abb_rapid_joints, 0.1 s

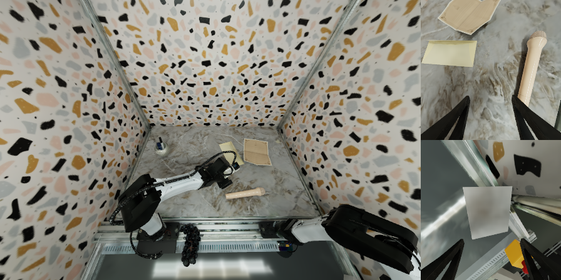R joints -146 90 61 -48 -9 -108, -248 -511 92, -9 -27 -96, -58 -77 27, 94. L joints -54 95 59 -14 3 12, 247 -48 107, 33 -55 -77, -90 -42 -9, 70. Camera -53 60 794, 64 -2 -77, -1 -100 1
T_ROB_R: MoveAbsJ [-145.5,90.2,61.5,-47.7,-9.5,-107.6], vmax, fine, tool0;
T_ROB_R: g_MoveTo 93.5;
T_ROB_L: MoveAbsJ [-54.3,94.8,59.0,-14.5,3.1,11.6], vmax, fine, tool0;
T_ROB_L: g_MoveTo 70.0;

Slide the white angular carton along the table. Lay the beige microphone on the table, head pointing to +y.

T_ROB_R: g_MoveTo 94.2;
T_ROB_L: MoveAbsJ [-58.8,100.2,66.1,-20.4,4.3,11.9], vmax, fine, tool0;
T_ROB_L: g_MoveTo 70.4;
